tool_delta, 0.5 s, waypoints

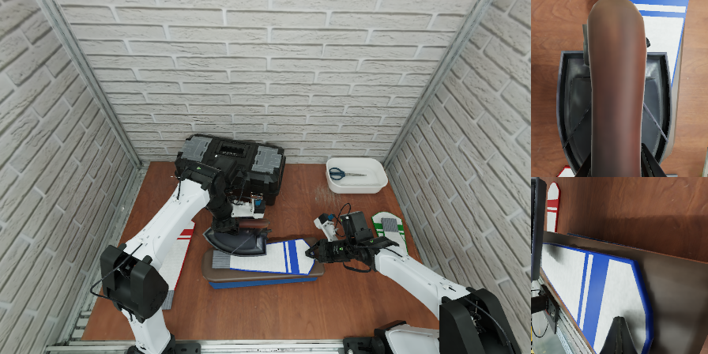R 159 768 307, -71 68 17, 70 67 24, 0. L -76 671 347, 29 96 -4, 7 -7 -100, 27. Camera 864, 2 78 63, 100 -2 0

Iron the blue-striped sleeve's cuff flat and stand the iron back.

R492510504495497503500 L589560507505520504473
